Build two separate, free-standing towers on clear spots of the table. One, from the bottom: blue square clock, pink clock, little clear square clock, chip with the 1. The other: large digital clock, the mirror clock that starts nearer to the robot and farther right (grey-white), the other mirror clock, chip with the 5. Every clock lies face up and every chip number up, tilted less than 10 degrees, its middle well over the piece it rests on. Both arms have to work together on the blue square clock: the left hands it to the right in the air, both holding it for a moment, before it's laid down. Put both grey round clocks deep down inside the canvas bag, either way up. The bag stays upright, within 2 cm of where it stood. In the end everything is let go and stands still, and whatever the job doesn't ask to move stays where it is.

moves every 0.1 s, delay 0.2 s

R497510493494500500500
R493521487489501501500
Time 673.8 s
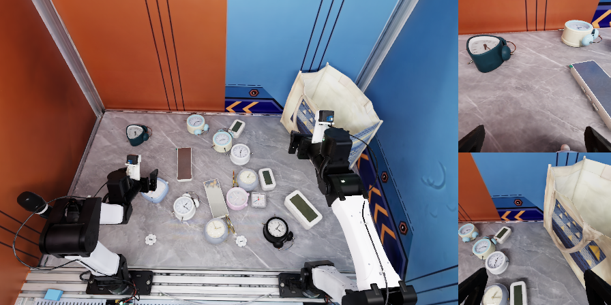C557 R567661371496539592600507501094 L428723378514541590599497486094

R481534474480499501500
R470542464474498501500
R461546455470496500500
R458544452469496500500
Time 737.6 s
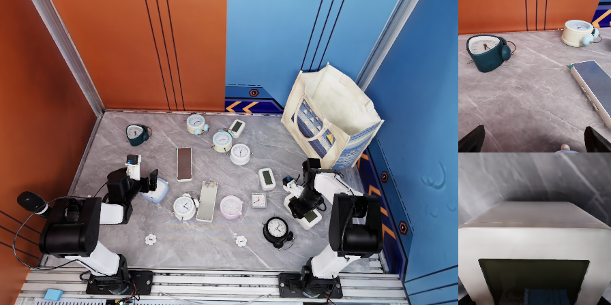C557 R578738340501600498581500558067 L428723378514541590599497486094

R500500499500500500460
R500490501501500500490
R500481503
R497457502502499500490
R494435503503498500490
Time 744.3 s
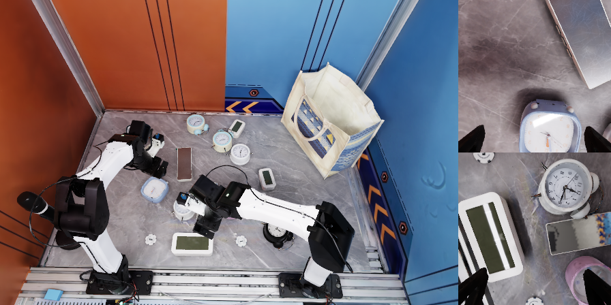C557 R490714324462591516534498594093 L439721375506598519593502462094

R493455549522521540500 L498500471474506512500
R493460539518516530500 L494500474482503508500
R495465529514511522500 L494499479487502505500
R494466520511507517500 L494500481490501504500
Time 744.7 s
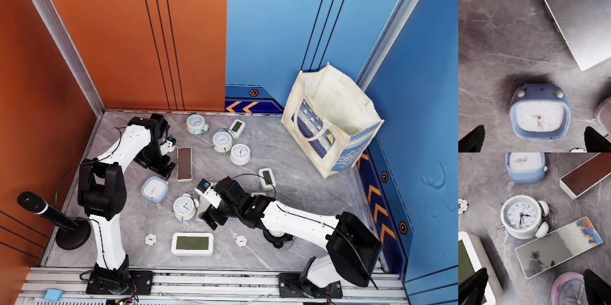C557 R492714335441571539554499584093 L442722372494600495589503454094

R495468514509505513500 L495500484491501503500
R495470511507504511500 L496500486492501503500
R496473510506503510500 L496500487493501502500
R497475508505503509500 L497500489494501502500
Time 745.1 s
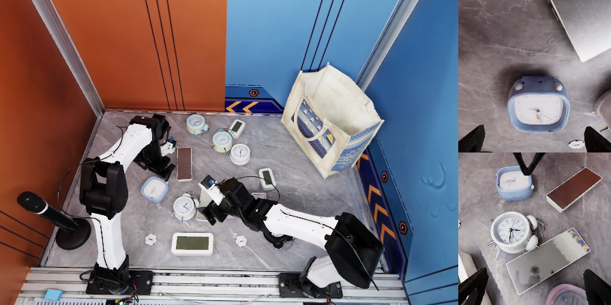C557 R492712339437563546559499581093 L442722370491599490588503453094

R497476508505503508500 L498500492495501501500
R498480507504502507500 L499501495497500501500
R499487505503502504500 L499500498
R500494503
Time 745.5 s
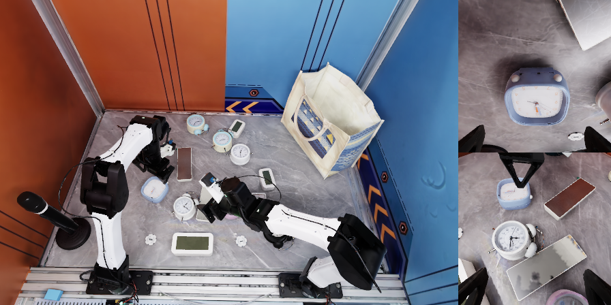C557 R491708340435558549560499580093 L441722368490598485588502452094

hold
hold
hold
hold
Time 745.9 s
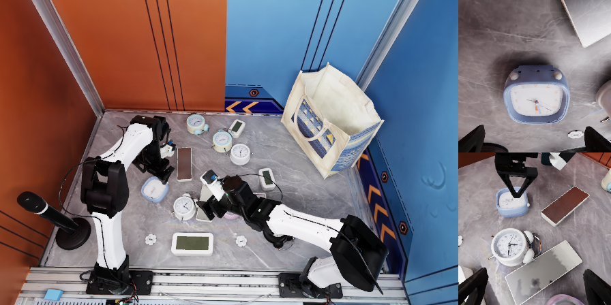C557 R491706341434555551561499579093 L440722367489598484588502452094

L503506505
L505511510502498499500
L507520514503498499500
L509526517503497499500
L507527512503498499500
L505527506502498499500
L501524499
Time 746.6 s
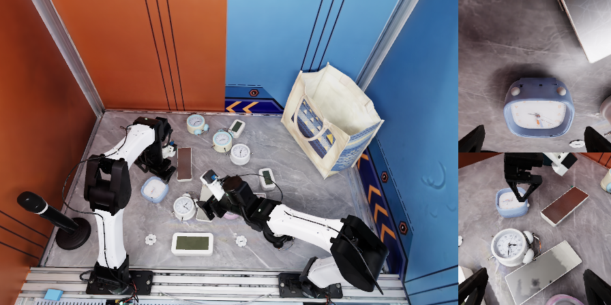C557 R491706341434555552561499579093 L441727370489598485588503453094

L499522496
L498520494
L498518494
L498514493502499499500
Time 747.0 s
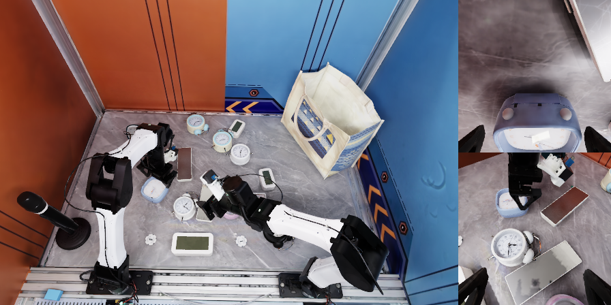C557 R491706341434555552561499579093 L441734369489598484588502453094

L498509493502499499500
L499502498
L500497501503499499500
L500494503504499499500
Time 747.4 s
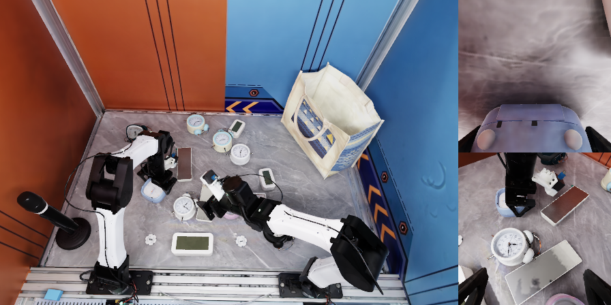C557 R491706341435556551561499579093 L441740365488598481588502453094

L500494502503499499500
L500494502503499499500
L500494502503499499500
L500494502503499499500
L500495501
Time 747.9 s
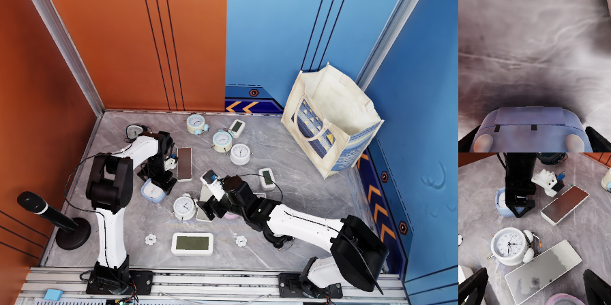C557 R491706341435556551561499579093 L441741365488598482588502453094

L500497500
hold
hold
hold
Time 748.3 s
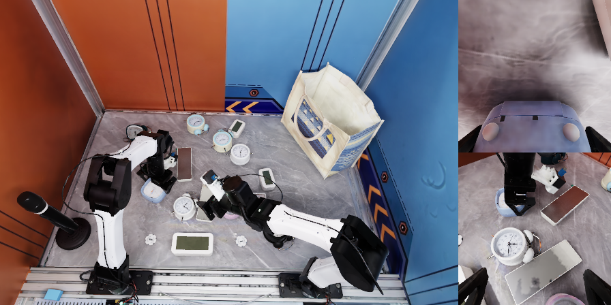C557 R491706341435556551561499579093 L441739366489598485588502453094

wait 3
L500501500500500500460
L500501500500500500460
L500501500500500500460
L500501499500500500460
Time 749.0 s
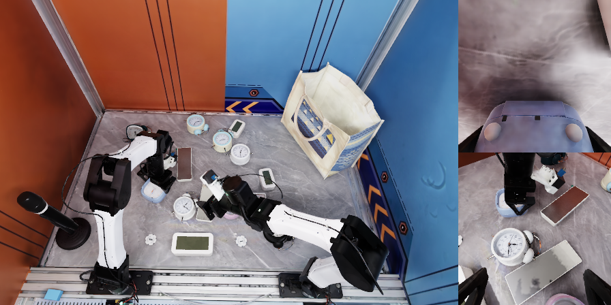C557 R491706341435556551561499579093 L440739366489598485589503454088

L500501499500500500460
L500493501
L500486502501500500490
L502465502501498500490
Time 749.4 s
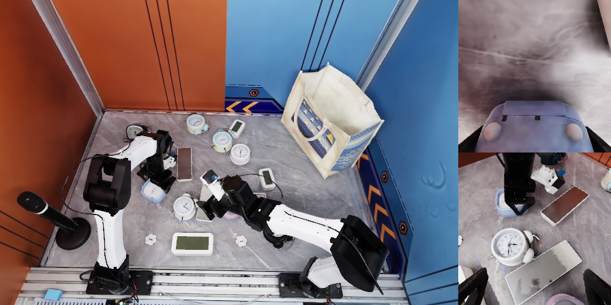C557 R491706341435556551561499579093 L440739366489598485589503454088

L504444503501496500490
L517433501501478500490
L528434493500460500490
L538451483496441499490
